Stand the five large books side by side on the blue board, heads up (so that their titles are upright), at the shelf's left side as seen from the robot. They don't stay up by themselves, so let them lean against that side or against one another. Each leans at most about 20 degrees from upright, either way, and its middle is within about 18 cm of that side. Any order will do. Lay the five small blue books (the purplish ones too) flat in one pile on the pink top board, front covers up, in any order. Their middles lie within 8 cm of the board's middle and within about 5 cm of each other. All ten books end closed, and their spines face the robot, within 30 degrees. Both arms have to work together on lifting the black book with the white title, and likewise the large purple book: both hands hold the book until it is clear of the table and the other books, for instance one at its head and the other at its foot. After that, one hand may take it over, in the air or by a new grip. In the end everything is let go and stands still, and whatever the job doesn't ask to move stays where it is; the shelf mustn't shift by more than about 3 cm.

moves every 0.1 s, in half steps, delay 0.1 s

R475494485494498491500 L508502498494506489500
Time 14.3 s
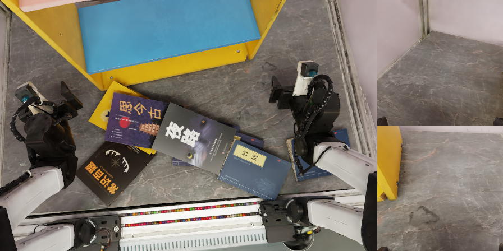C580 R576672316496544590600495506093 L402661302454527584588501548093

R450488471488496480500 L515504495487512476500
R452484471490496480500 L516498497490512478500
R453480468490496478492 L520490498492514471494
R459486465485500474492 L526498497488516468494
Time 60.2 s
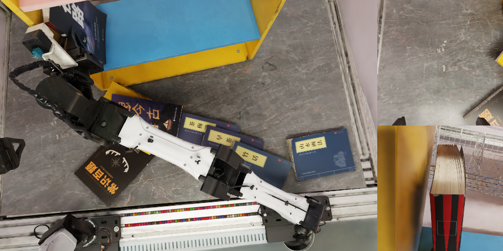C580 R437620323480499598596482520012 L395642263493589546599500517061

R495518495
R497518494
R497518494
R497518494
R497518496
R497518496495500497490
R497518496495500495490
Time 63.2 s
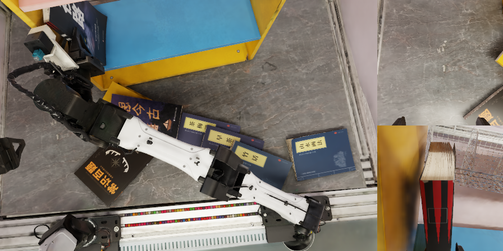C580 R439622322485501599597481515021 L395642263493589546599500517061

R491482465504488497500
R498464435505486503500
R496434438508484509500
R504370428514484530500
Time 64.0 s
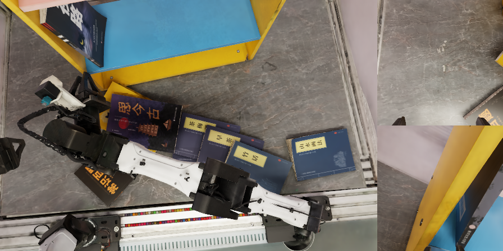C580 R435644305478515596588461526022 L395642263493589546599500517061

R539312533520508551500
R539310531520508549500
R536318526519508547500
R527342513516504542500
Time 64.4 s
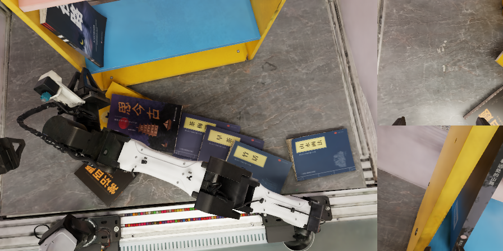C580 R437639308479511597591465524022 L395642263493589546599500517061

R528374474513502536500
R527412450509500527500
R533478437499502504500 L517510505499496486500
R529536431489504484500 L534520508501492471500
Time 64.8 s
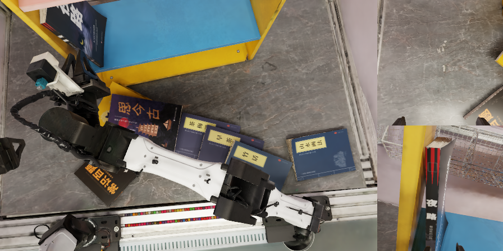C580 R443619307480503598595477520022 L395642263493589546599499517061

R518558448488504480500 L534520508501494471500
R525576450484504470500 L543526510499492464500
R533582449483504465500 L547526513500492457500
R534568453484504469500 L543524514499494462500
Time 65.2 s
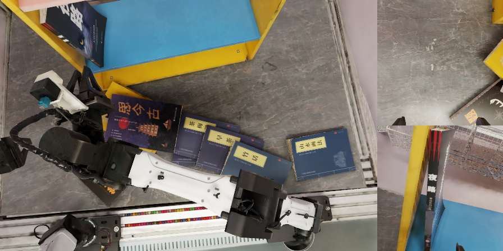C580 R446625299481511598592468521022 L400645263503589546596485522061

R534562444486502468507 L547524513498492460500
R539566439485500464507 L552524514500492457500
R538566446487500466500 L547522511499494462500
R540570441486500462505 L545522514498492460500
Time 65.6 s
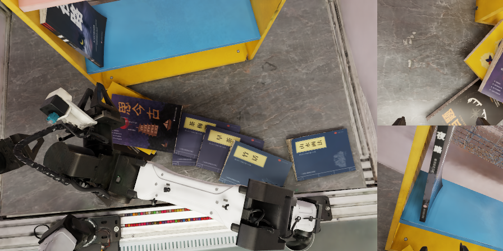C580 R450630292481519596587458525028 L406648264515587546592470526061

R545574438486500458505 L548518517500492457500
R543566447488500461500 L542516514501494463500
R548568444490498457505 L544516516501494461500
R552570441489498455505 L544516518502492459500
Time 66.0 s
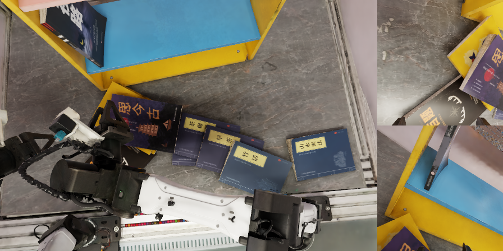C580 R455638283483529594578445531035 L412652265529584546583454531061

R547562450490500461500 L538512517501494465500
R549564446492498459505 L542514516501494461505
R556570442491496453505 L544510518502492457505
R550562454492498459500 L538510515501494463500
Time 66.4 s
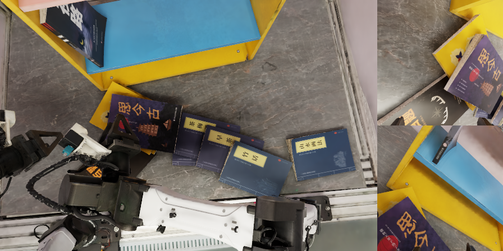C580 R460645275485536592567435536041 L417654267541578548573441535066

R552564451491498455505 L540510515500494459500
R558570450490496451505 L542508516502492457500
R563582445491496445508 L548512515500492449500
R566592442490496439505 L550512515500490445500
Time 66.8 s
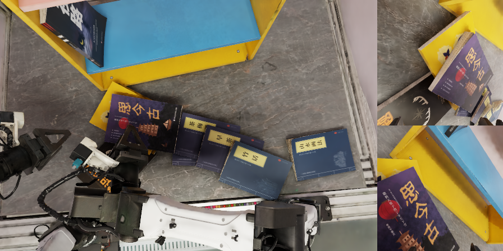C580 R464649270489541590555427540047 L421657268550571550561431538066

R567600448491498434500 L546506516501490445500
R569610456493498432500 L544502516503490444500
R565618467495500434500 L540498515504490446500
R558610474498502439500 L533494514502492449500
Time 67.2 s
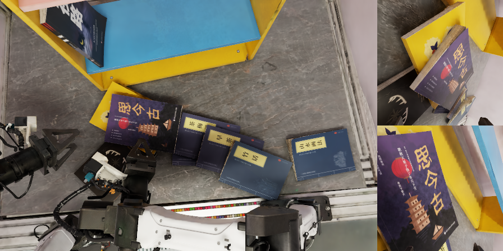C580 R471659263498547588535418545051 L428660269563557553538418542066

R547586481501502451500 L525490512503494461500
R544576485502502457500 L518488511504496467500
R537564489503502463500 L518490507502496469500
R533560492503502465500 L517492505502496469500
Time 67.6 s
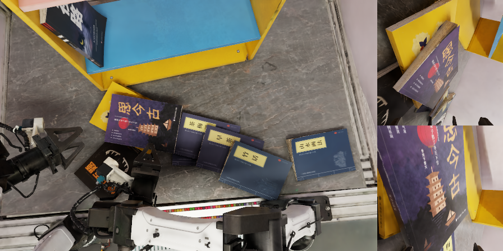C580 R475668261506547588523414545051 L430660270569547556524413543066

R529552492504500469500 L515494503501498473500
R527548493504500471500 L513492502502500477500
R527544493505500473500 L511492502500500480500
R527548495504500471500 L512494500500500480500
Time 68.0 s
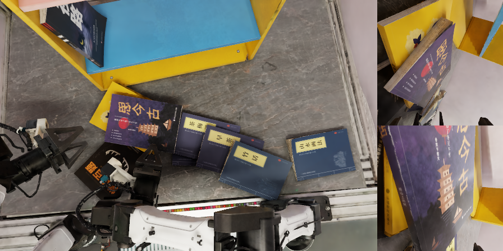C580 R476671261509547588519413545051 L432660270571541557517411543066

R527550495506500470500 L512496500498498480500
R528546497506500470500 L512496500498498480500
R526544497507500472500 L510496500500498480500
R524536497507500474500 L508494500500500482500
